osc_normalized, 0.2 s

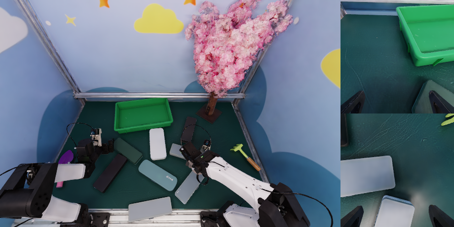R 234 -235 77, 41 -31 -86, -44 -89 11, 92. L 376 307 60, 88 0 -47, 2 -100 4, 92. Camera -58 -57 808, 65 -2 -76, -1 -100 1

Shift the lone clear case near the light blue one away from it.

[-0.093, 0.118, 0.016, 0.084, 0.043, -0.092, -1.00, 0.000, 0.000, 0.000, 0.000, 0.000, 0.000, -1.00]
